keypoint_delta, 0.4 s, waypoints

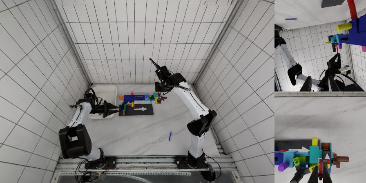R 164 605 539, -5 85 53, 100 4 3, 6. L -140 662 402, 92 33 19, -13 -18 97, 21. Camera 893, 0 76 65, 100 0 0

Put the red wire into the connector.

R499507499506499500494499499 L499499500501503495500501503
